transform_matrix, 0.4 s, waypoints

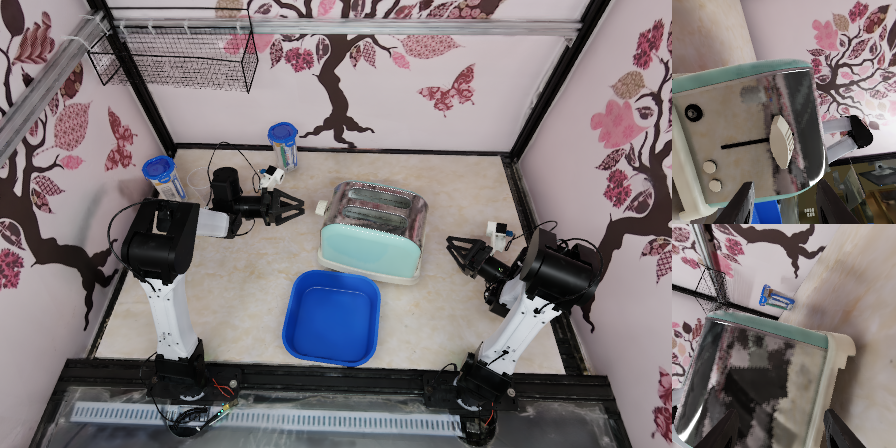R 328 -294 95, 65 76 -6, 20 -24 -95, 58. L 393 93 152, 6 -100 -6, -22 -7 97, 42. Camera -170 -23 890, 57 2 -82, 3 -100 -1
right matrix: 0.732 0.195 0.653 0.328 -0.610 -0.241 0.755 -0.294 0.305 -0.951 -0.057 0.095; gripper: 0.058
left matrix: 0.973 -0.223 0.056 0.393 0.041 -0.069 -0.997 0.093 0.226 0.972 -0.058 0.152; gripper: 0.042

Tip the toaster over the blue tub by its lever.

right matrix: 0.773 0.219 0.595 0.329 -0.550 -0.235 0.801 -0.281 0.315 -0.947 -0.062 0.084
left matrix: 0.992 -0.040 -0.119 0.399 -0.120 -0.021 -0.993 0.044 0.037 0.999 -0.025 0.148; gripper: 0.043
